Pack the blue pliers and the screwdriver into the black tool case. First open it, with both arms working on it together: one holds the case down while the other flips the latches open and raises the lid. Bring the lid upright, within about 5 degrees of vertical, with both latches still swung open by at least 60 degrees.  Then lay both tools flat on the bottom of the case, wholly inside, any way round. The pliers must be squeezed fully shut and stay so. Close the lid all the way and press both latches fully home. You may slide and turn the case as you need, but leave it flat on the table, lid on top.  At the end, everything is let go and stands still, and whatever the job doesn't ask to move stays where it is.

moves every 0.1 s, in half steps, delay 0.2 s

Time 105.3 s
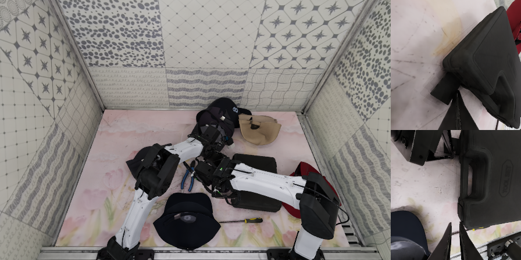C551 R536700334523594526597479492014 L540716369569571490548444432000

R515528500 L491536516504494509500
R519524499 L491536516504494509500
R519518499 L491536516504494509500
R517512499 L491536516504494509500
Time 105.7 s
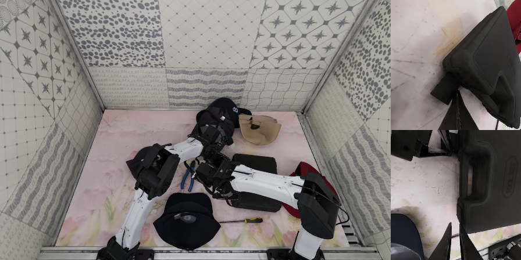C551 R538703334523594525597478491014 L540716369569571490548444432000

R511506499 L491536516504494509500
R506504500 L491536516504494509500
R504506501 L491536516504494509500
R504508499 L492536514504494509500
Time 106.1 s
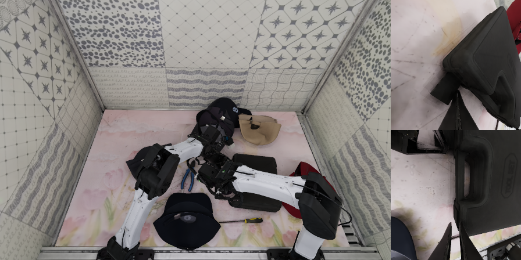C551 R540704333524594525597478490014 L540716369569571490548444432000

R504508499 L491536516504494509500
R504508499 L489536516504494509500
R504508499 L491536516504494509500
R504508499 L492536514504494509500
R504506499 L492536514504494509500
L491536516504494509500
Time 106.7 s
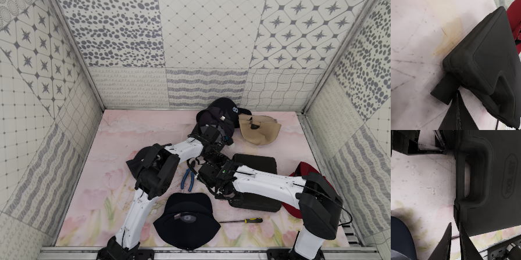C551 R540705333524594525597478491014 L540716369569571490548444432000

L491536516504494509500
L489536516504494509500
L491536516504494509500
R504502499 L491536516504494509500
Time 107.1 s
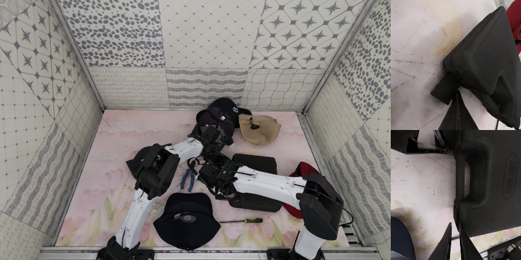C551 R540705333523594526597479491014 L540716369569571490548444432000

R507502498 L492536514504494509500
R505502497 L492536514504494509500
R505502497 L489536516504494509500
R503514490494502498500 L491536516504494509500
R504524485490502497500 L491536516504494509500
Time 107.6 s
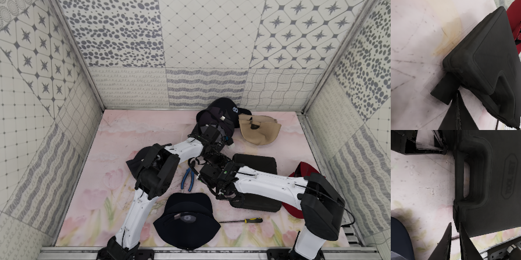C551 R540705334523594526597479491014 L540716369569571490548444432000

R504524485490502497500 L492536514504494509500
R504532480486502498500 L491536516504494509500
R505538476484502498500 L489536516504494509500
R505544474482502497500 L491536516504494509500
R505544474482502497500 L492536514504494509500
R506548471480502496500 L492536514504494509500
R507554467478502496500 L491536516504494509500
R508558465476504495500 L491536516504494509500
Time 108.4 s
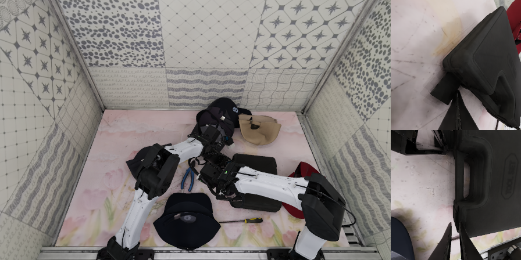C551 R540705334522594526597480491014 L540716369569571490548444432000

R508564463475504493500 L491536516504494509500
R508564463473504492500 L491536516504494509500
R508562463473502492500 L492536514504494509500
R508562463473502492500 L491536516504494509500
R508562463475502493500 L489536516504494509500
R508562463475504493500 L491536516504494509500
R508564463473504492500 L491536516504494509500
R508562463473504492500 L492536514504494509500
R508562463473502492500 L492536514504494509500
R508562463473502492500 L491536516504494509500
R504546470479502494500 L491536516504494509500
R502530478485502494500 L491536516504494509500
R498516485491502495500 L491536516504494509500
R494500492495502496500 L489536516504494509500
R487500494 L489536516504494509500
R480500496497502497500 L492536514504494509500
R480508496 L492536514504496509500
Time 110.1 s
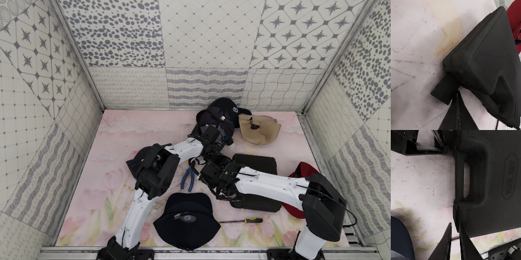C551 R540705334522594527598480491014 L540716369569571490548444432000

R485514494 L492536514504494509500
R496514493 L491536516504494509500
R502510492 L491536516502494509500
R509510492 L491536516504494509500
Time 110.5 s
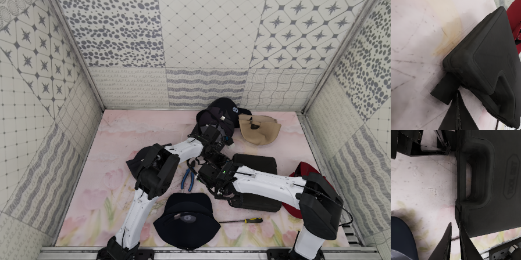C551 R539705334522594526597480490014 L540716369569571490548444432000

R513508491 L492536514504494509500
R512506493 L492536514504496509500
R509500490 L489536516504494509500
R508508486493500496500 L490536514504494509500
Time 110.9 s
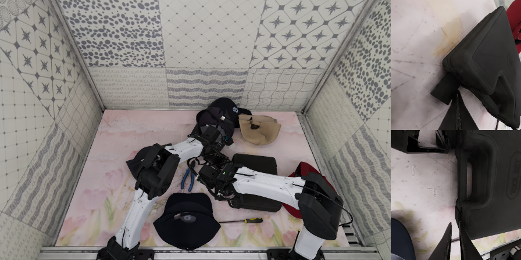C551 R539706334522594526597480490014 L540716369569571490548444432000

R510518480489502495500 L490536514502494509500
R510518480489502495500 L492536514504494509500
R511522476485502494500 L490536514504496509500
R510526472483502495500 L490536514504496509500
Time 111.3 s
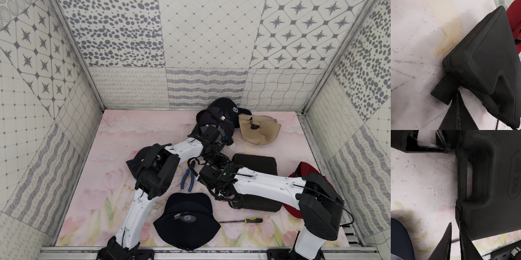C551 R539706334522594527598480490014 L540716369569571490548444432000

R511530470481502495500 L490536514502494509500
R512528472483502493500 L492536514502494509500
R512530472483502493500 L492536512502494509500
R511534470479502492500 L492536512504496509500
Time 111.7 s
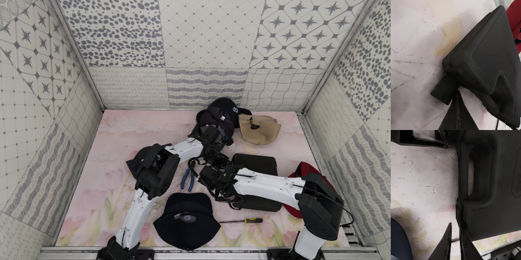C551 R540707333521594525598481490014 L540716369569571490548444432000

R512540466477502491500 L490536514504496509500
R512542464477502491500 L490536514504494509500
R512542464477502491500 L490536514502494509500
R512542466477502491500 L490536514502494509500
R514542466477502491500 L490536514504496509500
R514542466477502491500 L492536512504496509500
R514542466477502491500 L492536512502496509500
R514542466477502491500 L490536514502494509500
R512542466477502491500 L490536514502494509500
R512542466477502491500 L492536512502496509500
R507542467479502494500 L492536512504496509500
R502542470478502496500 L492536512504496509500
R496542470480502498500 L492536514502494509500
R492542471482502499500 L490536514502494509500
R487542473481502501500 L490536514502494509500
R482542476482500503500 L492536512504496509500
R479542479482502503500 L492536512504496509500
R473540480483502501500 L492536514504496509500
R469538485485502500500 L490536514502494509500
R468534487488502499500 L490536514502494509500
R467530493492502498500 L490536514502494509500
R467524499497502497500 L492536512504496509500
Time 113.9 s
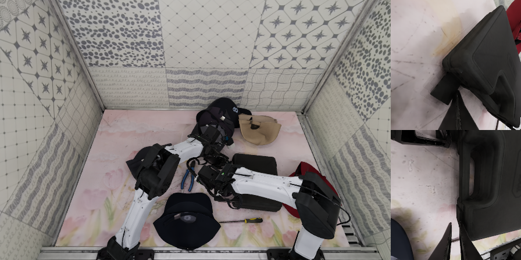C551 R539707333523594524597479491014 L540716369569571490548444432000

R462514502499502498500 L492536512504496509500
R457504506501502496500 L492536512504496509500
R468474503 L490536514502494509500
R481446501 L490536514502494509500
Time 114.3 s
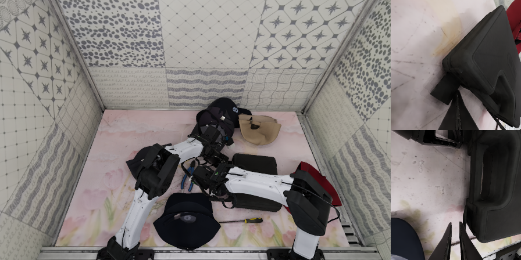C551 R534709334522594524597479491014 L540716369569571490548444432000

R506450493499504496512 L490536514502494509500
R520464489500502494512 L490536514504496509500
R527476487499502496507 L492536512504496509500
R524480490 L492536512504496509500
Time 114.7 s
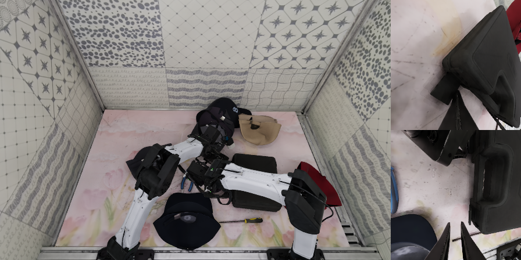C551 R530704335521594526598480491019 L540716369569571490548444432000

R526484491 L492536514502494509500
R524488490 L490536514502494509500
R523488492 L490536514504494509500
R519490493 L492536512504496509500
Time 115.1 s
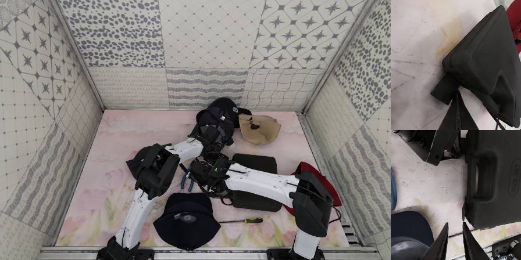C551 R533701334522594526598480491026 L540716369569571490548444432000

R512492493 L490536514504496509500
R510496495 L490536514504494509500
R508496494 L490536514502494509500
R508496494 L490536514502494509500
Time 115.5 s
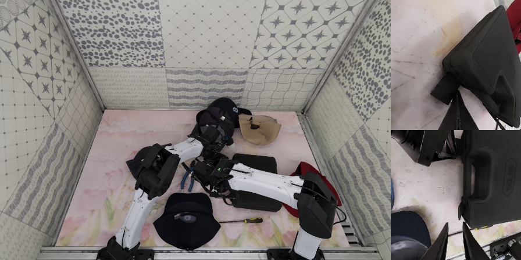C551 R534700334522594526598480490026 L540716369569571490548444432000

R507496496 L490536514504496509500
R505496495 L492536512504496509500
R506496493 L492536512504496509500
R506496493 L490536514502494509500
R506496493 L490536514502494509500
R506496493 L490536514502494509500
R506496493 L492536512504496509500
R505496495 L492536512504496509500
R503496497 L490536512504496509500
L490536514502494509500
L490536514502494509500
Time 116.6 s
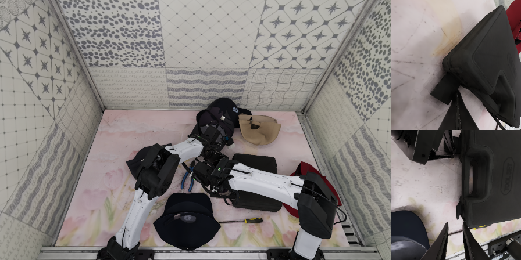C551 R535700333523594525597479490026 L540716369569571490548444432000

L490536514502494509500
L492536512504496509500
R500516506 L492536512504496509500
R499532510500498500500 L492536512504496509500
R499542510 L490536514502494509500
R495546511 L490536514502494509500
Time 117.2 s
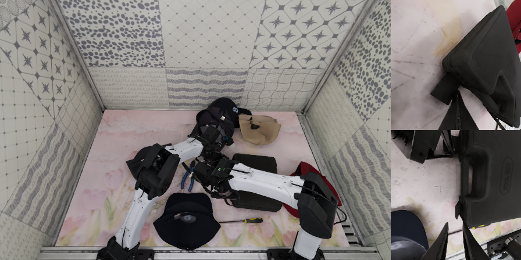C551 R536700333524594525597478490026 L540716369569571490548444432000

R491544510 L490536514502494509500
R491546508 L492536512504496509500
R492548506 L492536512504496509500
R494550507 L490536514504496509500
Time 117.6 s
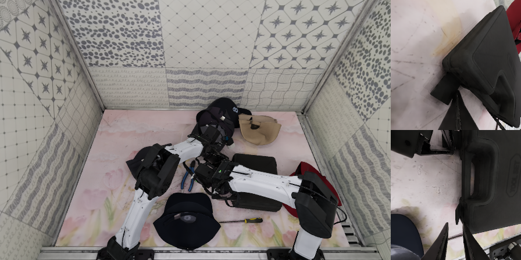C551 R536704334523594526597479491026 L540716369569571490548444432000

R490548507 L490536514502494509500
R485546508 L490536514502494509500
R481546507 L492536512502496509500
R479546507 L492536512504496509500
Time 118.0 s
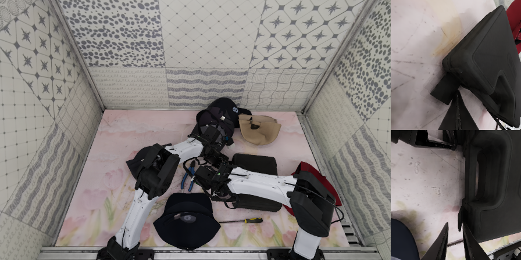C551 R536709334523594526597479491026 L540716369569571490548444432000

R478546504 L492536512504496509500
R476548506 L490536514502494509500
R474546505 L490536514502494509500
R474538505 L490536514502494509500
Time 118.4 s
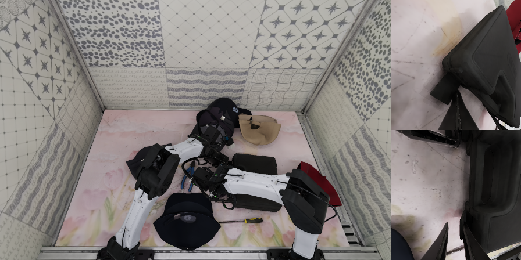C551 R536712335525593526597476491026 L540716369569571490548444432000

R472536502 L492536512504496509500
R473538501 L492536512504496509500
R470540502 L492536512504496509500
R468544501 L490536514502494509500
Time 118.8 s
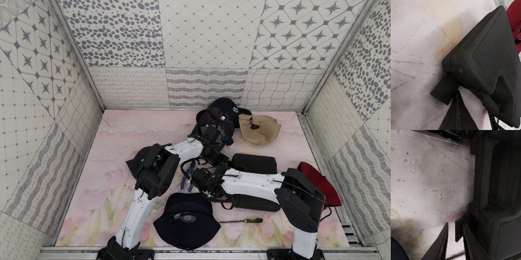C551 R535715335525593526597476492026 L540716369569571490548444432000

R471540500498502506500 L490536514502494509500
R475532501498502506500 L490536514502494509500
R475528499498502508500 L492536512504496509500
R475528499498502508500 L490536514504496509500
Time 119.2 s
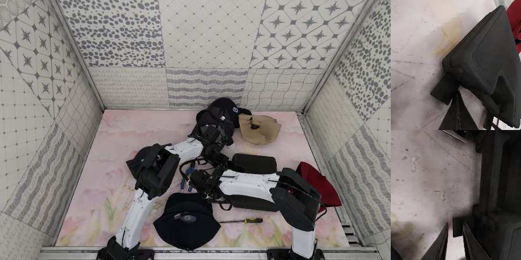C551 R534717335526593526597475492026 L540716369569571490548444432000

R475528499498502508500 L490536514504496509500
R475528499498502508500 L490536514502494509500
R475528499498502508500 L492536512502494509500
R475528499498502508500 L492536512504496509500
R478526498496502505500 L490536512504496509500
R478526498496502505500 L490536514504494509500
R480484498496502505500 L490536514502494509500
R480442496496502507500 L490536514504494509500
R484402498498500508500 L490536514504496509500
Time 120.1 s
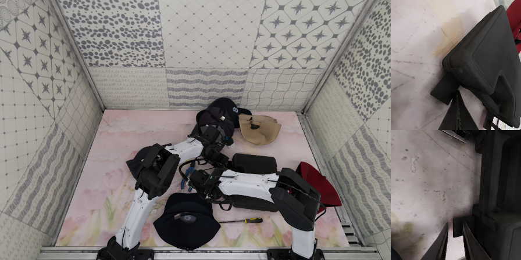C551 R534717335526593526596475492026 L540716369569571490548444432000

R498376491 L490536514504496509500
R523382500511498505500 L490536514504494509500
R541402510521498508500 L490536514502494509500
R557442520529496506500 L492536512504494509500
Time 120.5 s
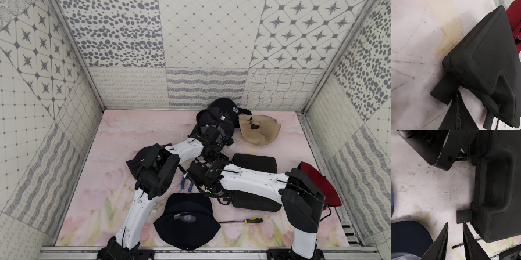C551 R530707337522593528597480491026 L540716369569571490548444432000

R560472532538496507500 L492536514504496509500
R550490543541496508506 L490536512504496509500
R532492549540494512506 L490536514504494509500
R517486551540494513500 L490536514504494509500
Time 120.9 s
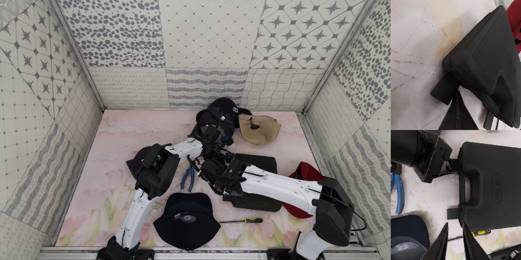C551 R539695338516590541599487490027 L540716369569571490548444432000

R502482542530496513500 L490536514504494509500
R500482537526496510500 L490536514504494509500
R501484534524496509500 L490536514504494509500
R509488527523496507500 L490536514504494509500
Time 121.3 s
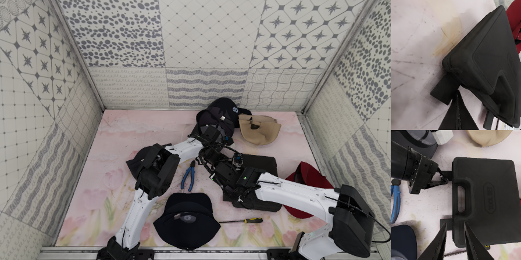C551 R544695342512584553599492490031 L540716369569571490548444432000

R509486527521498508500 L490536514504494509500
R506484529523498509500 L490536514504494509500
R506486529523498509500 L490536514504494509500
R506488523519498507500 L490536514504494509500
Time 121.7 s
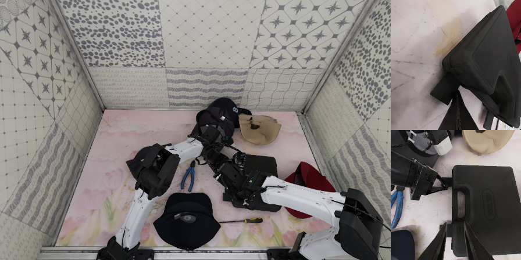C551 R545695344509580559599495491032 L540716369569571490548444432000

R500486521513498506500 L490536514504494509500
R495484517511500505500 L489536516504494509500
R494486513510500503500 L489536516504494509500
R497488512508500502500 L490536514504494509500
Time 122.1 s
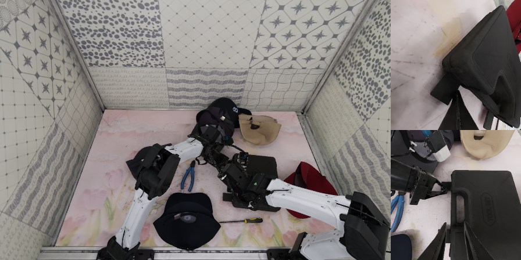C551 R547695346507577564600498491032 L540716369569571490548444432000

R497490510506500502500 L490536514504496509500
R497490510506500502500 L490536514504496509500
R495490509506500502500 L490536514504494509500
R497490510506500502500 L490536514504494509500
R497490510506500502500 L490536514502494509500
R497490510506500502500 L490536514504494509500
R495490509506500502500 L490536514504496509500
R495490509506500502500 L490536512504496509500
R496490507506500502500 L490536514504494509500
R496492507 L490536514502494509500
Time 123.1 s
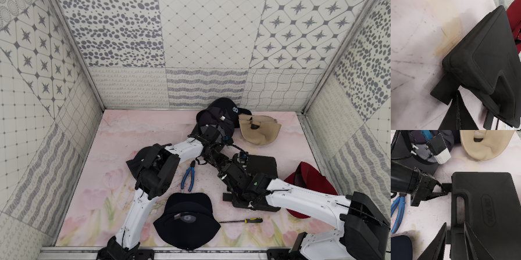C551 R547695347507576565600498491032 L540716369569571490548444432000

R498492508 L490536514504494509500
R498492508 L490536514504496509500
R498492508 L492536512504496509500
R496492507 L490536514504494509500
R496492507 L490536514504494509500
R496492507 L490536514504494509500
R496492507 L490536514504494509500
R496492507 L490536514504496509500
R496492505 L490536514504496509500
R499494504 L490536514504494509500
R499496504 L490536514504494509500
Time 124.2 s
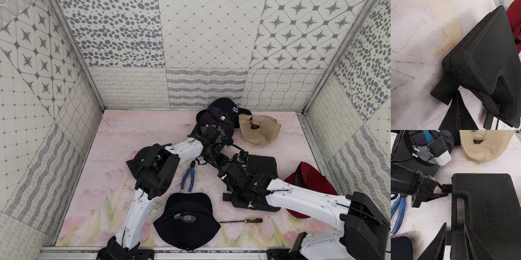C551 R547694348507575566600499491032 L540716369569571490548444432000

R499496502 L490536514504494509500
L490536514504494509500
L490536514504496509500
R501512527 L490536514504496509500
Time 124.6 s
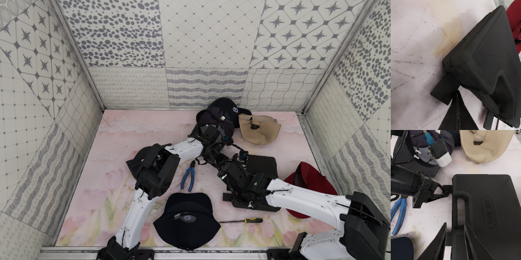C551 R546694348507575566600499491032 L540716369569571490548444432000

R502526552 L490536514504494509500
R503536563 L492536512502494509500
R495550553 L490536514504494509500
R486552535497492503500 L490536514504496509500
R485548525496492505500 L490536514504496509500
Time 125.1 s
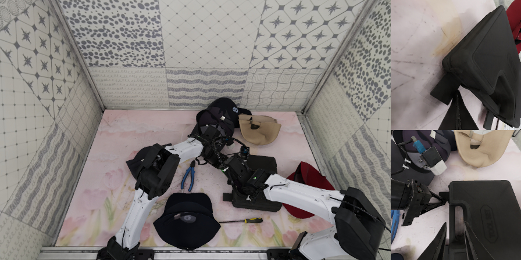C551 R549696356510573567599498488032 L540716369569571490548444432000

R487548511495492505500 L490536514504494509500
R488546505495494505500 L490536514502494509500
R488544499495496505500 L490536512502494509500
R488536497495496503500 L492536512504496509500
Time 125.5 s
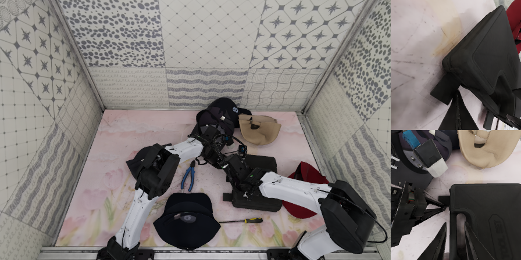C551 R548701360509573568599498489032 L540716369569571490548444432000

R491534495495496503500 L492536512504496509500
R493534494495496503500 L490536514504496509500
R496538493493496502500 L490536514504494509500
R494542492491496502500 L490536514504494509500
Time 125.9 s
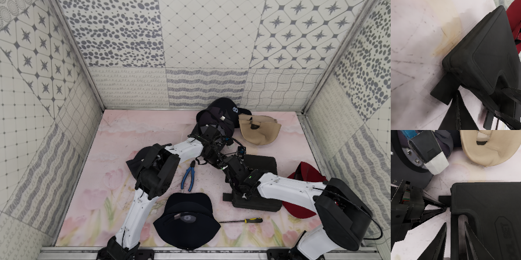C551 R548704361508572569599499490032 L540716369569571490548444432000

R493538494493496502500 L490536514504494509500
R493532494493498502500 L490536514504494509500
R496526493493498502500 L490536514504494509500
R496522493493498502500 L490536514504496509500
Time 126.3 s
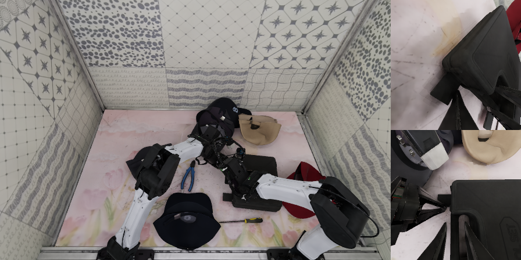C551 R548707360507572569599499490032 L540716369569571490548444432000

R496520493493498502500 L490536514504496509500
R496520493493498502500 L490536514504494509500
R496522493493498502500 L490536514504494509500
R496522493493498502500 L490536514502494509500
R496522493493498502500 L490536514504496509500
R496522493493498502500 L492536512504496509500
R496522491493498502500 L492536512504496509500
R498520491494498500500 L490536514502494509500
R498516493494498500500 L490536514504494509500
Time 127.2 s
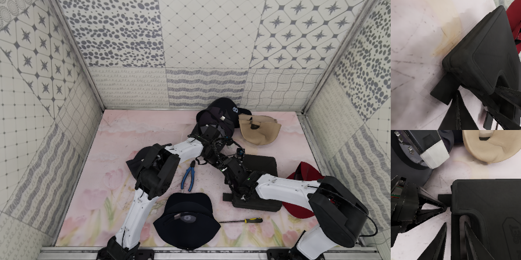C551 R547707361507572569600500490032 L540716369569571490548444432000

R498516493494498500500 L490536514504494509500
R498516493494498500500 L492536514504496509500
R498516493494498500500 L490536514504494509500
R498514493494498500500 L490536514504494509500
R498514493 L490536514504494509500
R498514493 L490536514504494509500
R498514493 L490536514504496509500
R498514493 L490536514504496509500
R497512495 L490536514504494509500
R499510496 L490536514504494509500
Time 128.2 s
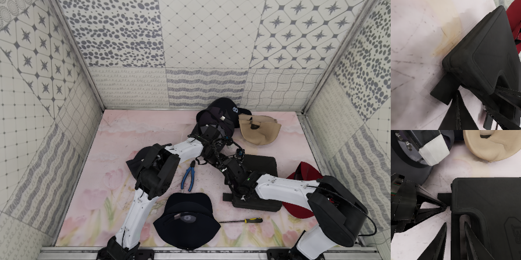C551 R547708360507573568600499491032 L540716369569571490548444432000

R501506496 L490536514502494509500
L490536514504494509500
L490536514504496509500
R502504499 L492536512504496509500
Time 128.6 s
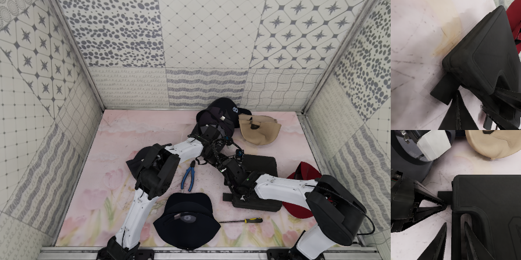C551 R547710360506574567600499491032 L540716369569571490548444432000

R502504499 L490536514504494509500
R502504499 L490536514504494509500
R502504499 L490536514504494509500
R502504499 L490536514504494509500
R502504499 L490536514504496509500
R502502499500500500487 L490536514504494509500
R502502499500500500487 L490536514504494509500
R502500499500500500493 L490536514502494509500
L490536514504494509500
L490536514504496509500
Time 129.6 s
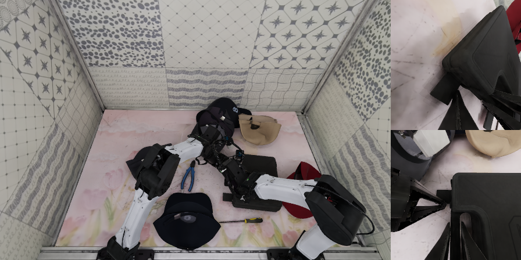C551 R547710359507575566600499491019 L540716369569571490548444432000

L490536512504496509500
R498498501501500502488 L490536514504494509500
R498498501501500502488 L490536514504494509500
R500498500502500501491 L490536514504494509500
R500498500502500501491 L490536514504494509500
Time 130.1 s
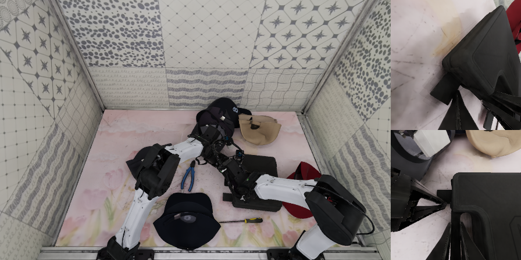C551 R547710359506575566600499492017 L540716369569571490548444432000

R500498500502500501491 L490536514504496509500
L490536514504496509500
L490536514504494509500
L490536514502494509500
L490536514502494509500
L490536514504496509500
L492536512504496509500
L492536512504496509500
L490536512502494509500
R491496504 L481536515502494509500
R479496507 L472536519504494509500
R470494510501498502490 L465536519504494509500
R463494512 L456536523504492509500
R455492512501496504490 L451532527504492509500
R449490510501494504490 L455514535507492504500
R457474506502494515490 L451514534509494507500
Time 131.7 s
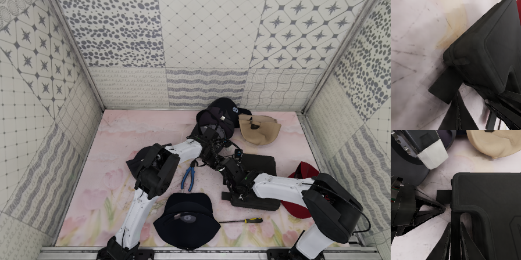C551 R545710361507575566600499491017 L538719368568572489549444434000

R465460505502494523490 L447514533508492509500
R472448502501494532490 L451514532509492511500
R477438502504496537490 L455512533509492511500
R482438499504494538490 L462512531509492511500
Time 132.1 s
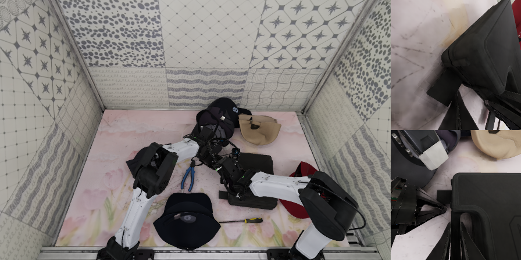C551 R543709362505574567600502491017 L536719369570570488547442434000

R487446496503494534490 L467512528509492511500
R487456496502494528490 L467512528509492511500
R487462496502494523490 L467512528509492513500
R487466496502494521490 L465514527509492513500
